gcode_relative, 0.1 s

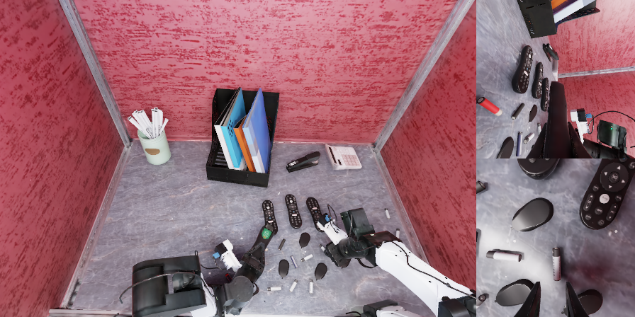R 222 -241 46, 29 18 -94, 52 -86 -1, 26. L 204 0 113, 87 -47 -12, 3 -20 98, 20. Camera -111 81 910, 65 -1 -76, -1 -100 1

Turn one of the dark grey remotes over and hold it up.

T1 G91 G1 X0.0 Y0.0 Z0.0 A0.0 B0.1 C0.1 S25.7
T2 G91 G1 X0.0 Y-0.2 Z0.4 A-0.7 B0.4 C0.1 S0.0
